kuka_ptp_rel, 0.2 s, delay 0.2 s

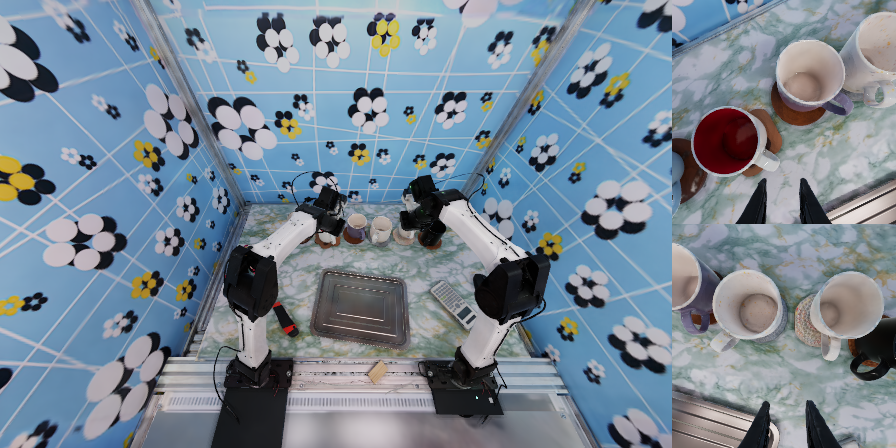R joints 15 109 104 -61 2 5, 443 -195 195, 40 6 -92, 15 -99 0, 24. L joints -26 114 98 -39 3 3, 462 70 164, 48 -29 -83, -51 -86 1, 24. Camera -46 67 798, 64 1 -77, 0 -100 -1

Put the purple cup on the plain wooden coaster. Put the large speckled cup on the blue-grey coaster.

R: PTP_REL {A1 -0.06, A2 0.07, A3 0.17, A4 -0.17, A5 -0.24, A6 -0.02}
R: GRIP(24.3)
L: PTP_REL {A1 -0.06, A2 -0.34, A3 0.08, A4 0.23, A5 0.01, A6 0.03}
L: GRIP(23.5)
